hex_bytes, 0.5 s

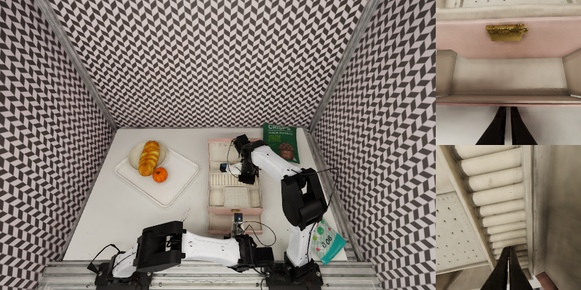R 114 810 455, -3 100 7, 18 -7 98, 0. L 64 868 231, -1 79 61, 100 2 -2, 6. Camera 894, -1 78 63, 100 1 0

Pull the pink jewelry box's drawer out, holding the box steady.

800800800800800800FFF7978257A87E27F67E6FFF
